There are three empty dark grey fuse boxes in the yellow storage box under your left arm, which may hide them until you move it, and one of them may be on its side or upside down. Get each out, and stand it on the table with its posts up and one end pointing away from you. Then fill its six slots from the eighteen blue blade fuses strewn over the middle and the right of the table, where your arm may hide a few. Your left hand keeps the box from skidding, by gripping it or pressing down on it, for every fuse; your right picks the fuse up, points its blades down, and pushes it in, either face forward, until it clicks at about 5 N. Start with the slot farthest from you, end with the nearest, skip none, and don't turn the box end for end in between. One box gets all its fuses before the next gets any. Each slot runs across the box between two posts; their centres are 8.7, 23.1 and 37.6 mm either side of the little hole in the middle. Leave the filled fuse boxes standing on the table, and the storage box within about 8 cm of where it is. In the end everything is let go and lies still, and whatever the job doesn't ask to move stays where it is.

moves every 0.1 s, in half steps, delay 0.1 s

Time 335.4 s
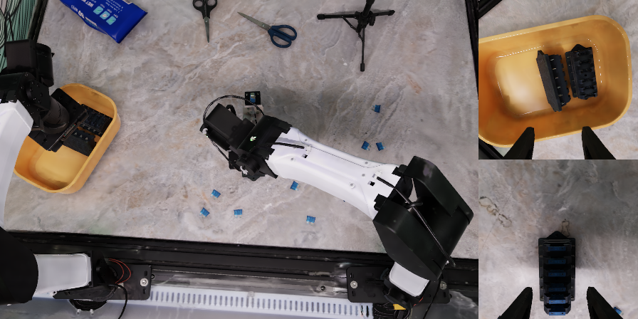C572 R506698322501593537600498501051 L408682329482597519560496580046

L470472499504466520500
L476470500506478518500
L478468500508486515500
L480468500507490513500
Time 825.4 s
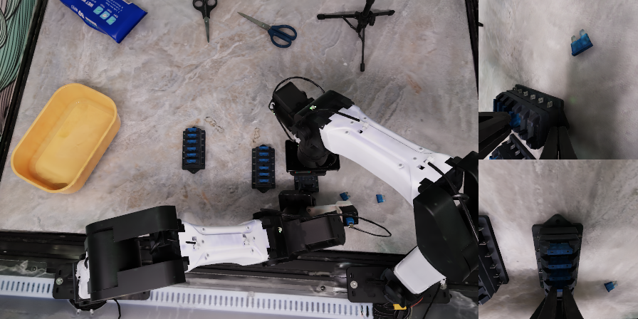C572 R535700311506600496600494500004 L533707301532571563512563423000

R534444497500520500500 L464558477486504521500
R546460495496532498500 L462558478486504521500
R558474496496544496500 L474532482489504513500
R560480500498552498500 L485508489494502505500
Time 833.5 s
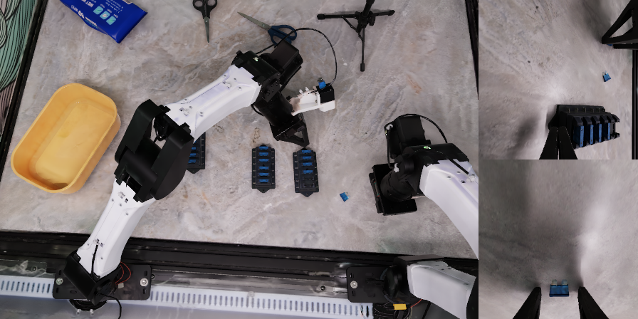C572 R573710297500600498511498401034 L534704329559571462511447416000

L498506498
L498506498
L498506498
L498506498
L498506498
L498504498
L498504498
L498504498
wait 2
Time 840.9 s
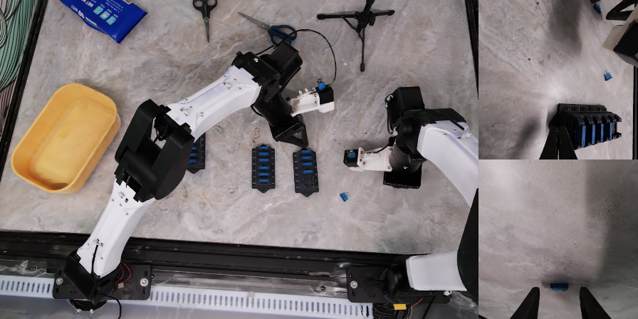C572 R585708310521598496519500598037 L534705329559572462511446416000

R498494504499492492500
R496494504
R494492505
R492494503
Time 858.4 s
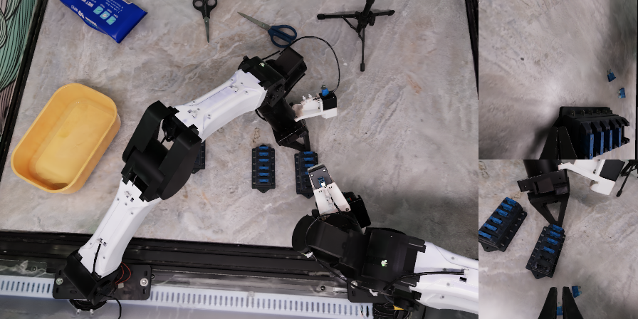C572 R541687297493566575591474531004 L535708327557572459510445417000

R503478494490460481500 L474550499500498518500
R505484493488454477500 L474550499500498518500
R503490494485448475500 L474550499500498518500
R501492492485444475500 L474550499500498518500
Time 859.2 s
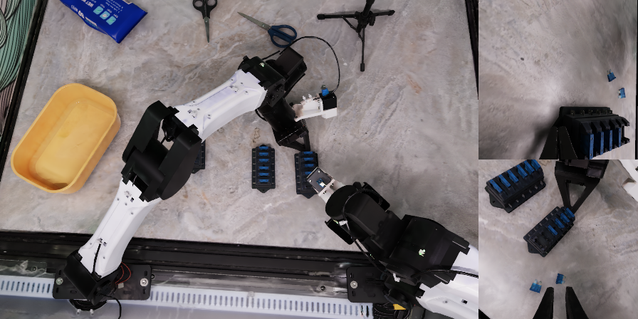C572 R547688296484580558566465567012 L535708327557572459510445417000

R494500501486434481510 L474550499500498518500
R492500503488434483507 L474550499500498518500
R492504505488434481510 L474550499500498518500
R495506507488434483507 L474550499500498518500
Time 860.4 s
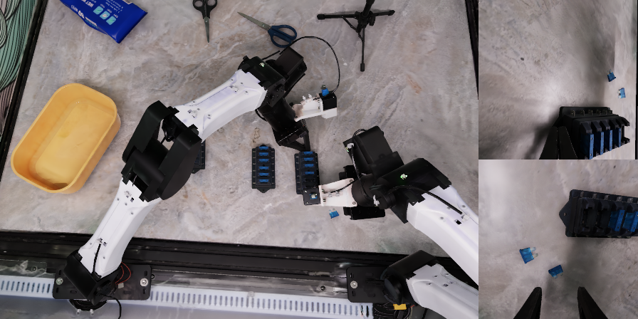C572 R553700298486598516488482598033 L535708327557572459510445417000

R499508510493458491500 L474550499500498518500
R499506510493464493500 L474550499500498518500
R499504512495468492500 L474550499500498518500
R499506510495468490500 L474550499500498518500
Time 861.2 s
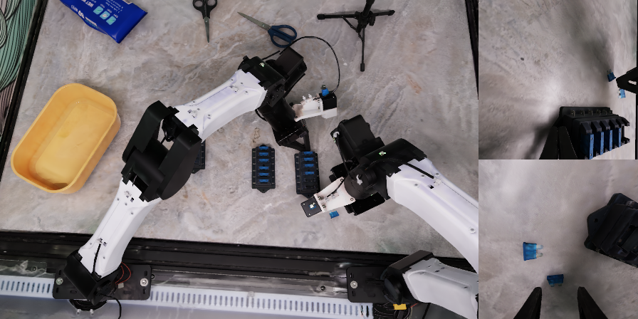C572 R553705300494600504458494591033 L535708327557572459510445417000

R498496504498488498500 L474550499500498518500
R498492504500492498500 L474550499500498518500
R498492504500494500500 L474550499500498518500
R498492502 L474550499500498518500
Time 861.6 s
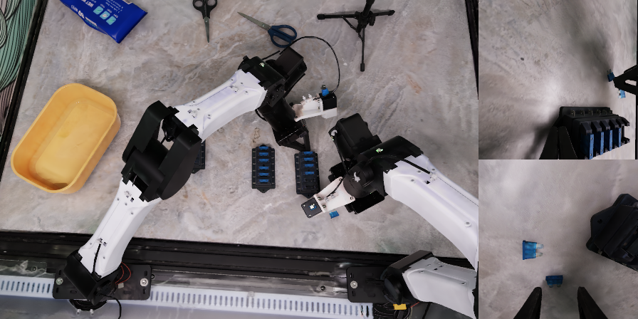C572 R554706300495600503455495589033 L535708327557572459510445417000

R498492502 L474550499500498518500
R498494502 L474550499500498518500
L474550499500498518500
L474550499500498518500
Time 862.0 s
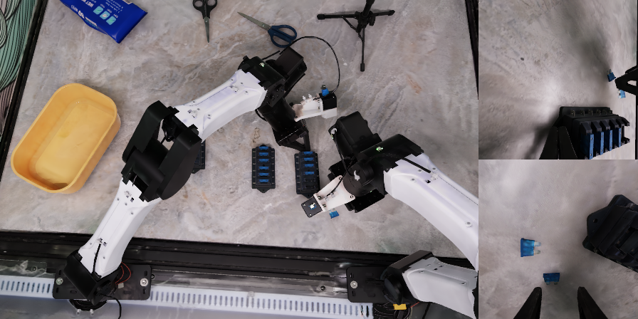C572 R553705301495600504453494588033 L535708327557572459510445417000

L474550499500498518500
L474550499500498518500
L474550499500498518500
L474550499500498518500
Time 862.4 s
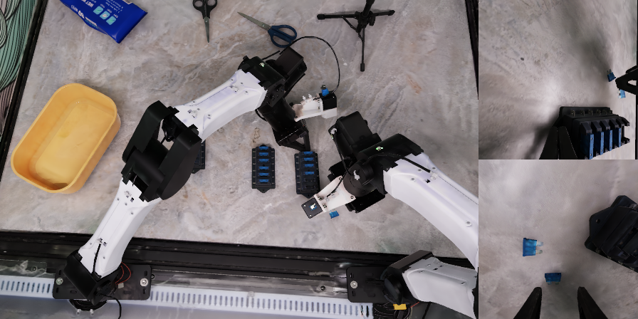C572 R553705300495600503452495588033 L535708327557572459510445417000

R500502500 L474550499500498518500
R500504498 L474550499500498518500
R502510498498500498500 L474550499500498518500
R504514496498500496500 L474550499500498518500
R505520493495500494500 L474550499500498518500
R506520495497500494500 L474550499500498518500
R506518495 L474550499500498518500
R506520495 L474550499500498518500
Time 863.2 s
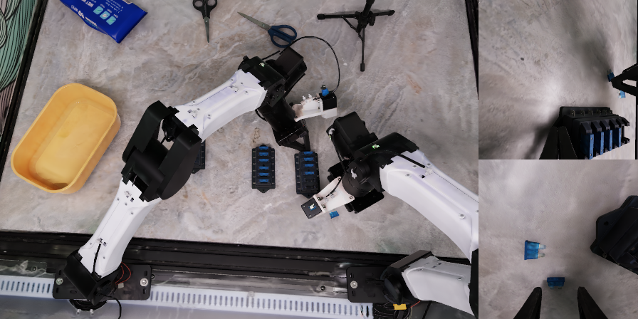C572 R554707300497600500452499588034 L535708327557572459510445417000

R506520495 L474550499500498518500
R506520495 L474550499500498518500
R504516496 L474550499500498518500
R504514498 L474550499500498518500
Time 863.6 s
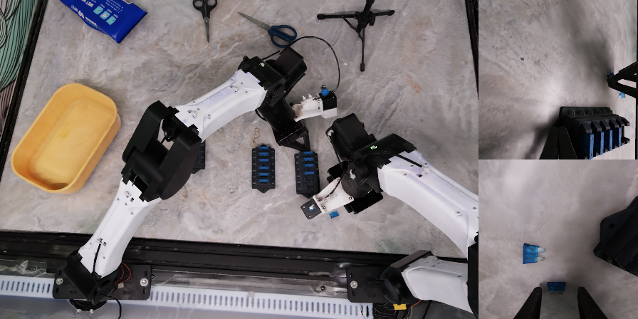C572 R554708300497600500452499588034 L535708327557572459510445417000

R506512495 L474550499500498518500
R506510495 L474550499500498518500
R505510493 L474550499500498518500
R505510493 L474550499500498518500
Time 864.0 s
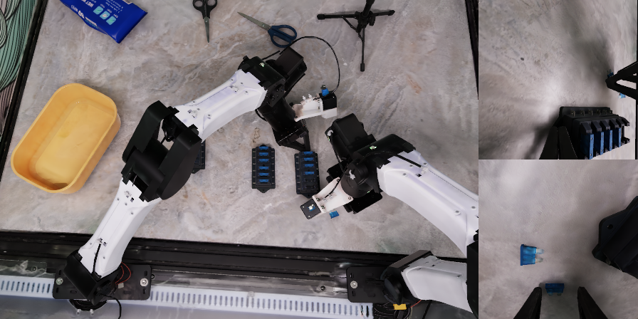C572 R554709300497600500452498588034 L535708327557572459510445417000

R506508495 L474550499500498518500
R504504500 L474550499500498518500
L474550499500498518500
L474550499500498518500
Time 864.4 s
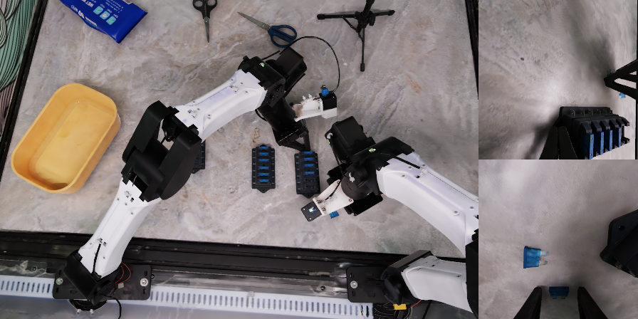C572 R554710299498600500452499588034 L535708327557572459510445417000

L474550499500498518500
L474550499500498518500
R500500498498502500476 L474550499500498518500
R500500498498502500476 L474550499500498518500
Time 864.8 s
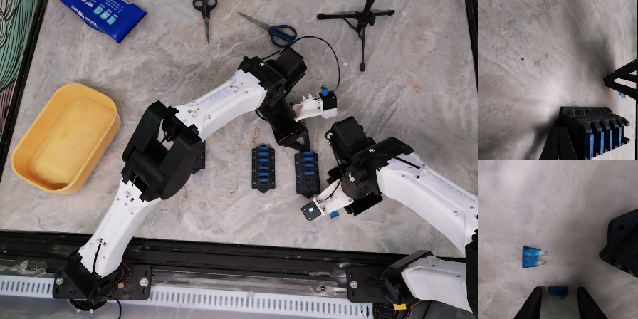C572 R554710300499600501452499588028 L535708327557572459510445417000

R500500498498502500487 L474550499500498518500
R500500498498502500493 L474550499500498518500
R500500498498500500494 L474550499500498518500
R500500500498500500494 L474550499500498518500
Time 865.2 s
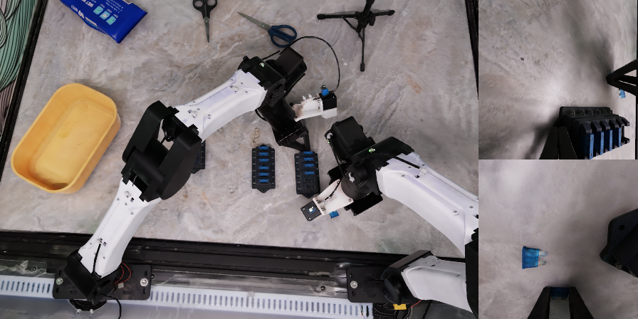C572 R554710299499600500452499588017 L535708327557572459510445417000

R500490498498502500490 L474550499500498518500
R500480498498504500490 L474550499500498518500
R507458491498512500504 L474550499500498518500
R511436489500518500500 L474550499500498518500
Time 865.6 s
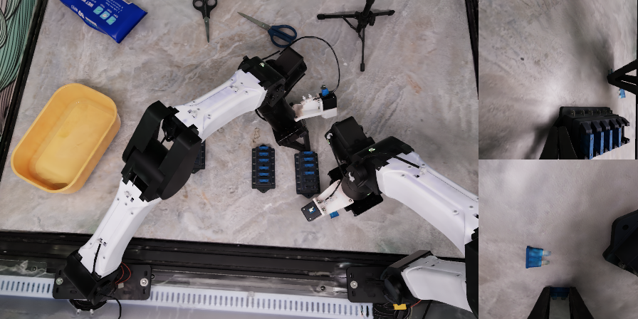C572 R555709299499600499453501588017 L535708327557572459510445417000

R520444478502528502500 L474550499500498518500
R531464467502534500490 L474550499500498518500
R535506464498534498490 L474550499500498518500
R531538465496532498504 L474550499500498518500
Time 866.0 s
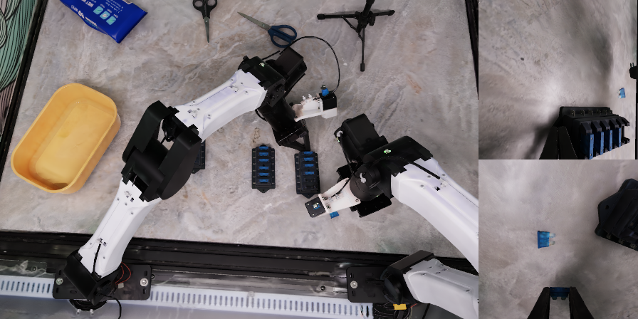C572 R557703297498600501464498593017 L535708327557572459510445417000

R520536478498522498500 L474550499500498518500
R506526499504514502490 L474550499500498518500
R497518514508510503490 L474550499500498518500
R497514514508506503504 L474550499500498518500
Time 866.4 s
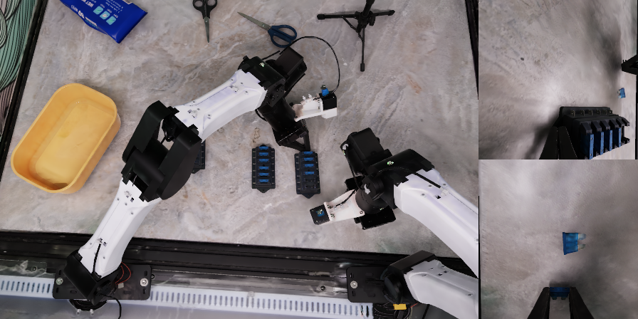C572 R561708291500600497474503597017 L535708327557571459510445417000

R499512510504504502500 L474550499500498518500
R499506510504502502490 L474550499500498518500
R499504508 L474550499500498518500
R501502508504502502504 L474550499500498518500
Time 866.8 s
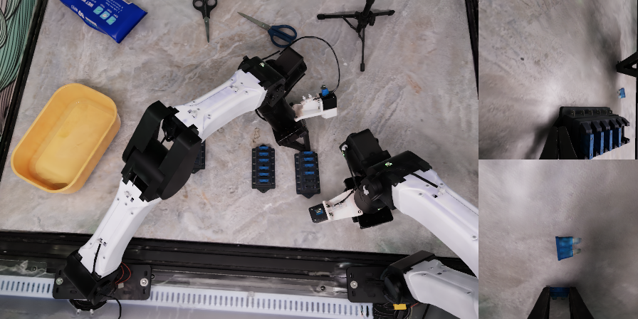C572 R560710292500600498476502597017 L535708327557571459510445417000

R501500506 L474550499500498518500
R500500504502502502531 L474550499500498518500
R500500504502502502531 L474550499500498518500
R500500502502500500519 L474550499500498518500
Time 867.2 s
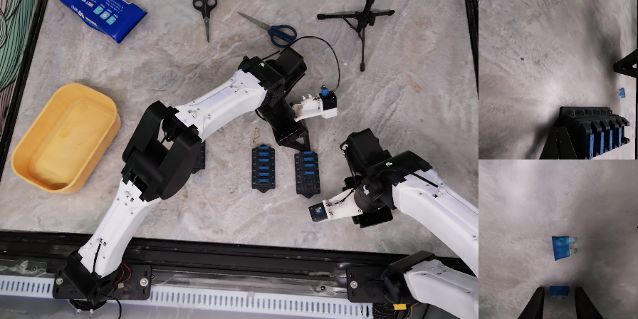C572 R561710293500600499476501597037 L535708327557571459510445417000

L474550499500498518500
L474550499500498518500
L474550499500498518500
R500490500 L474550499500498518500
R500480502 L474550499500498518500
R500470502 L474550499500498518500
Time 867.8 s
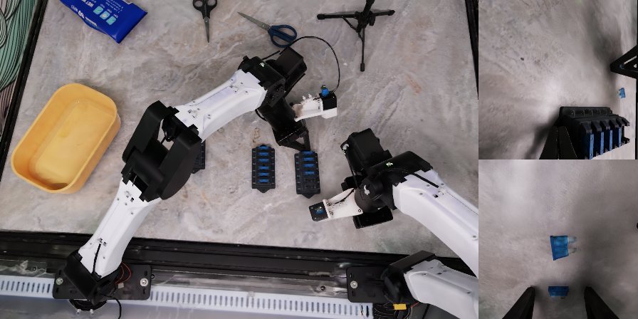C572 R561710293499600499477500597047 L535708327557571459510445417000

R500464502 L474550499500498518500
R498470502500518500500 L474550499500498518500
R500480500500536500500 L474550499500498518500
R502488498498550500500 L474550499500498518500
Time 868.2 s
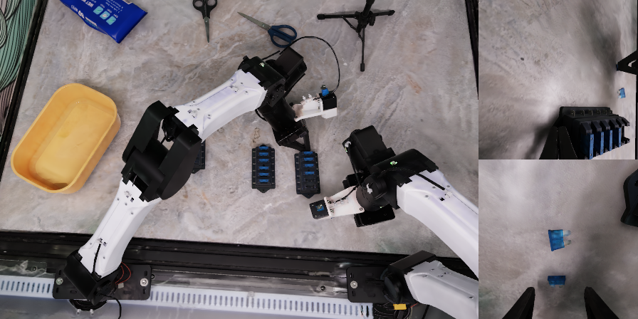C572 R560707293499600500480500598047 L535708327557571459510445417000

R500490500500558500500 L474550499500498518500
R498490502500540498500 L474550499500498518500
R498492502501522494500 L474550499500498518500
R496494502503500486500 L474550499500498518500
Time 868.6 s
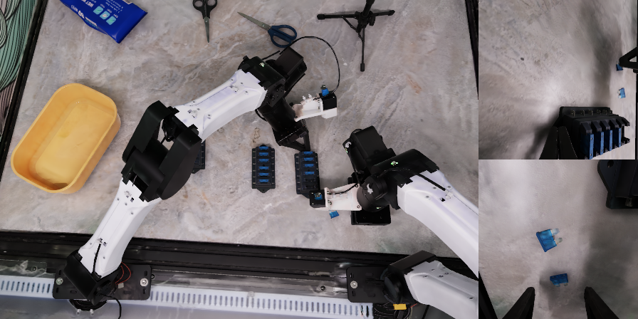C572 R561706292500600500503500600047 L535708327557571459510445417000

R494494503502484480500 L474550499500498518500
R494496503501474474493 L474550499500498518500
R497498506503470468493 L474550499500498518500
R499498506505470467492 L474550499500498518500
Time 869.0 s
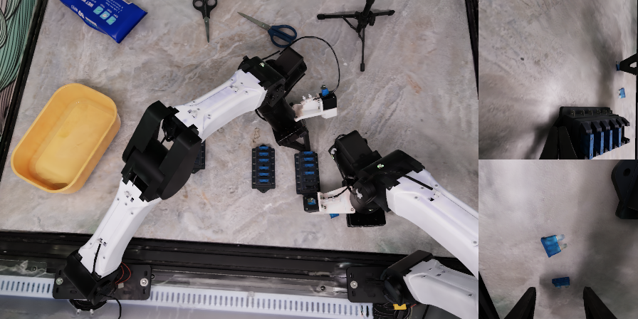C572 R559707292509600501495499600043 L535708327557571459510445417000

R501498506505470467500 L474550499500498518500
R503496508503478474500 L474550499500498518500
R505494508504484480500 L474550499500498518500
R505492508503492486500 L474550499500498518500
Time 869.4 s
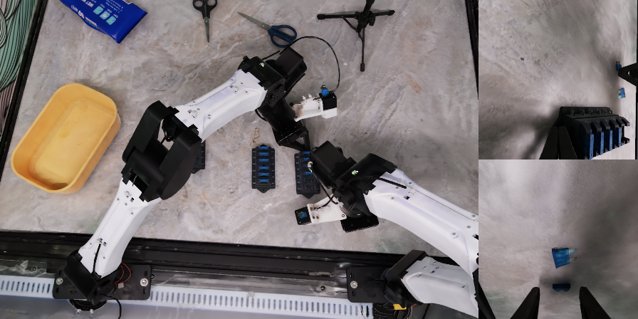C572 R558708291521598504480500598037 L535708327557571459510445417000

R503492506501496492500 L474550499500498518500
R503492506499498494500 L474550499500498518500
R502492504 L474550499500498518500
R500492504 L474550499500498518500
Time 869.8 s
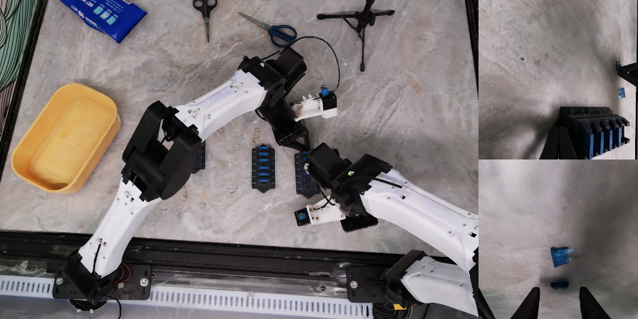C572 R559708292524597506478500598037 L535708327557571459510445417000

R502494502 L474550499500498518500
L474548499500498518500
L474550499500498518500
L474550499500498518500
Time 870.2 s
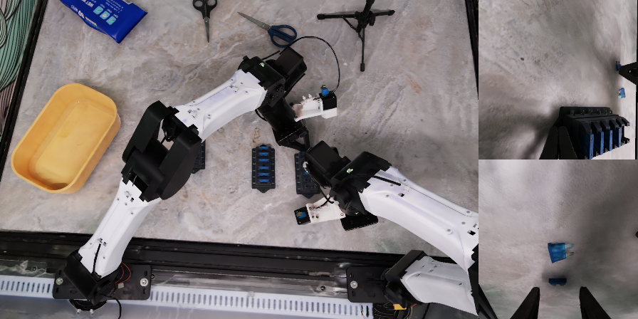C572 R559707292526597506478500598037 L535708327557571459510445417000

L474550499500498518500
L474550499500498518500
L474550499500498518500
R498502500 L474550499500498518500
R498504500 L474550499500498518500
R496506500502498500500 L474550499500498518500
R496510498 L474550499500498518500
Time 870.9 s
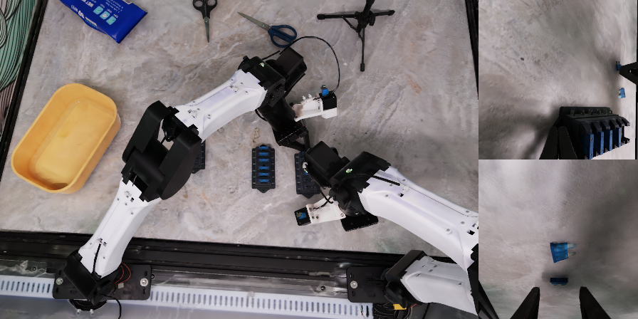C572 R559707292526596505477501597037 L535708327557571459510445417000

R496512498 L474550499500498518500
R498516500 L474550499500498518500
R500518498 L474550499500498518500
R502518498 L474550499500498518500
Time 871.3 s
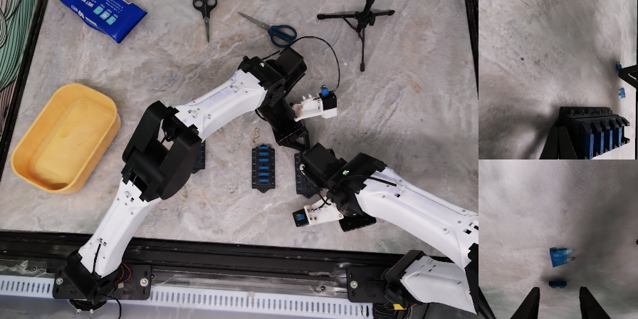C572 R558707292526596506476500597037 L535708327557571459510445417000

R502516498 L474550499500498518500
R502514498 L474550499500498518500
R504512498 L474550499500498518500
R504510496 L474550499500498518500
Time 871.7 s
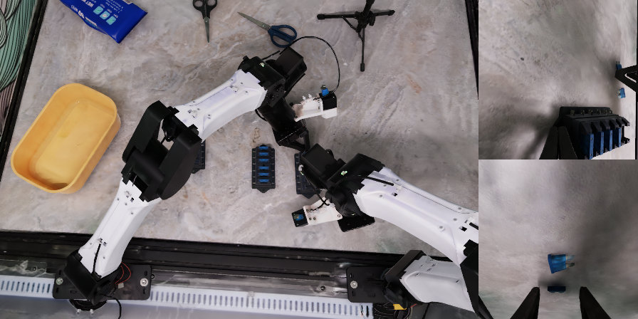C572 R558709292526596506476500597037 L535708327557571459510445417000

R504510496 L474550499500498518500
R504510496 L474550499500498518500
R504508498 L474550499500498518500
R502504500 L474550499500498518500
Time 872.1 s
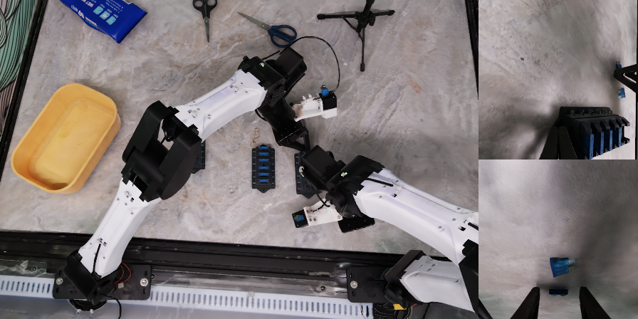C572 R558709292526596506476500597037 L535708327557571459510445417000

L474550499500498518500
L474550499500498518500
L474550499500498518500
L474550499500498518500
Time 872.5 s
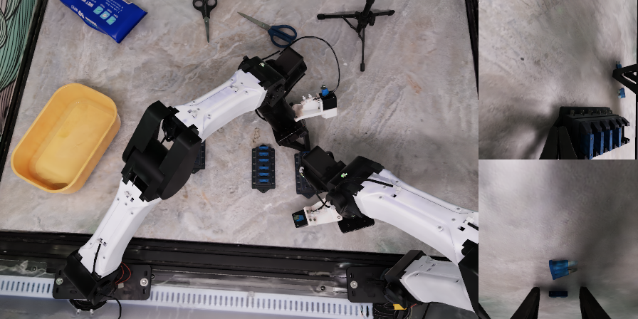C572 R558710292526596507476499597037 L535708327557571459510445417000

R502500498498498500470 L474550499500498518500
R502500500498498500470 L474550499500498518500
R502500498498498500486 L474550499500498518500
R500500498498498500491 L474550499500498518500
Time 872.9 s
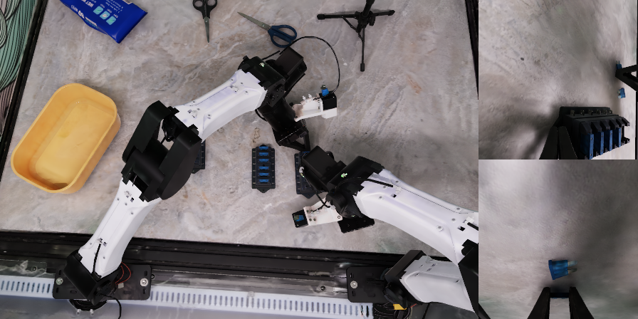C572 R558710292526596507476499597017 L535708327557571459510445417000

R500500498498498500491 L474550499500498518500
R500500498498498500491 L474550499500498518500
R500494498500502504490 L474550499500498518500
R498490498505506506490 L474550499500498518500
R498474498512516515490 L474550499500498518500
R494460501518524522490 L474550499500498518500
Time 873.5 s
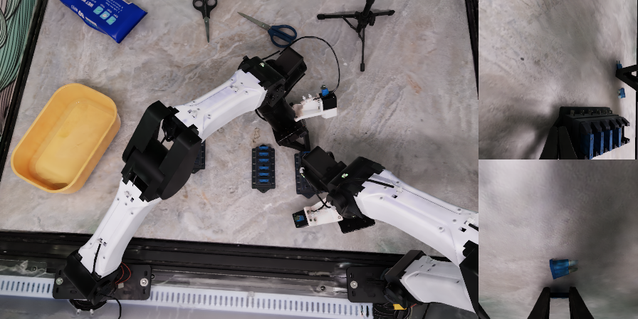C572 R558709292525596508476498597017 L535708327557571459510445417000

R492450501521534530490 L474550499500498518500
R490450501521540532490 L474550499500498518500
R490456499519542532490 L474550499500498518500
R486458497521542534490 L474550499500498518500
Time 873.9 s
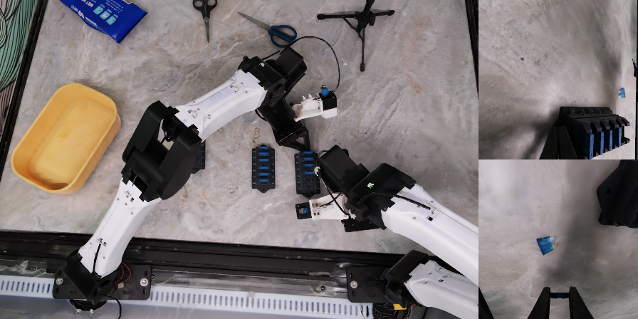C572 R557702293513598518490484598017 L535708327557571459510445417000

R482460500521544534490 L474550499500498518500
R478460502522544536490 L474550499500498518500
R475460507522546538490 L474550499500498518500
R471462507524544540490 L474550499500498518500
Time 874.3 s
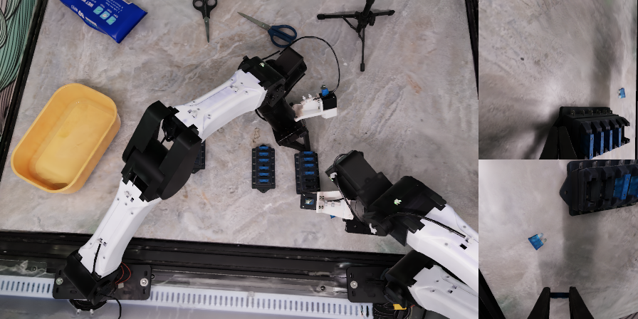C572 R556696293502596527512473595017 L535708327557571459510445417000

R469464509526544540490 L474550499500498518500
R467464513526544540490 L474550499500498518500
R464464520528546541490 L474550499500498518500
R464462526532548543490 L474550499500498518500
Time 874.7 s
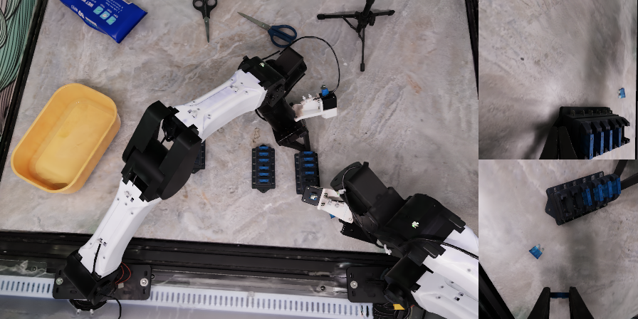C572 R553692292493593537533467588017 L535708327557571459510445417000

R463462530534550543490 L474550499500498518500
R463460534535550545490 L474550499500498518500
R463460536535552547490 L474550499500498518500
R464460538537552547490 L474550499500498518500
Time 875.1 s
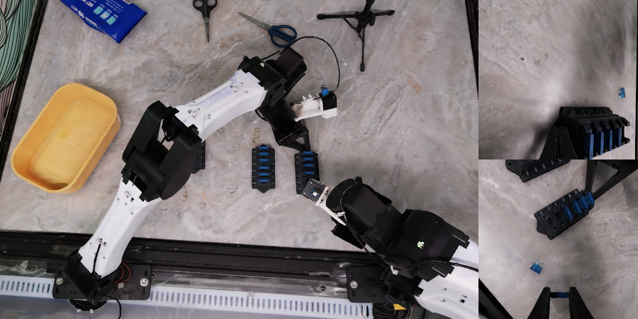C572 R549689293488586550553463577017 L535708327557571459510445417000

R464458538537552549490 L474550499500498518500
R462456540539554550490 L474550499500498518500
R464458540539554552490 L474550499500498518500
R466458540540554554490 L474550499500498518500
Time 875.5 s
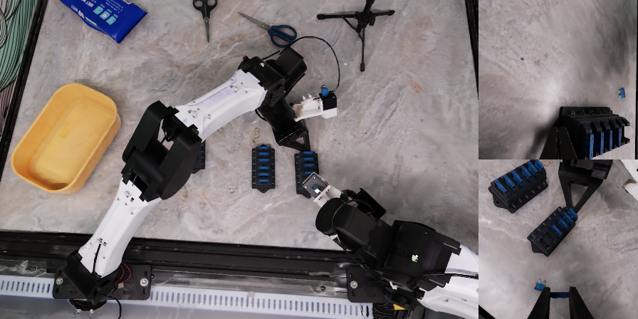C572 R544688294486576563571464560017 L535708327557571459510445417000

R468462541540554554490 L474550499500498518500
R470462541540554554490 L474550499500498518500
R470462539542552556490 L474550499500498518500
R470462537542552556490 L474550499500498518500
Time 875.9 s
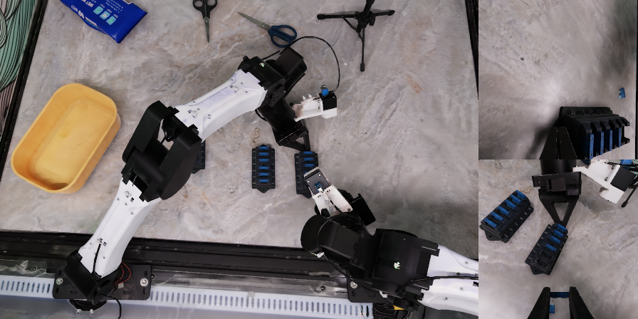C572 R541687297489564576586469539017 L535708327557571459510445417000

R473462537542552558490 L474550499500498518500
R475462537542550560490 L474550499500498518500
R479470534540546556490 L474550499500498518500
R481474532537540553490 L474550499500498518500
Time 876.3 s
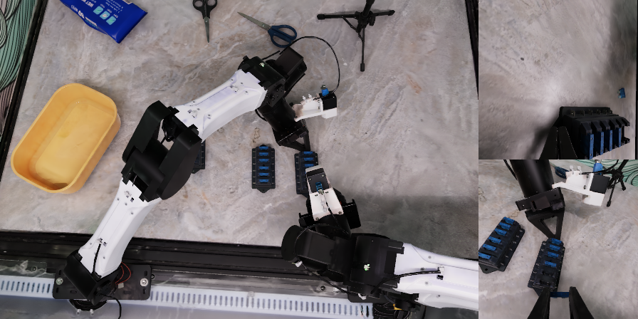C572 R538688301497552585596478517017 L535708327557571459510445417000

R485486532530530543490 L474550499500498518500
R489494529526522536490 L474550499500498518500
R488490523519516530490 L474550499500498518500
R486488523517512526490 L474550499500498518500
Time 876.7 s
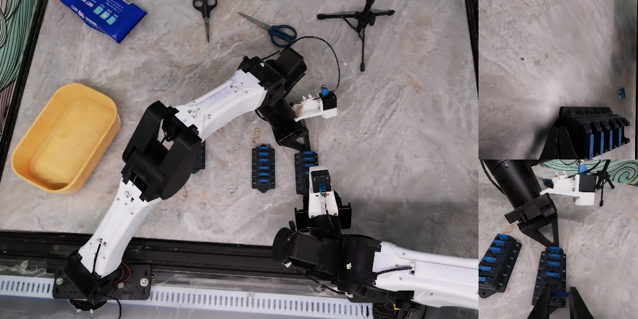C572 R537691303501544590599487505017 L535708327557571459510445417000

R488490523514510523490 L474550499500498518500
R492494521514508519490 L474550499500498518500
R494494519514506515490 L474550499500498518500
R490492517512506515490 L474550499500498518500
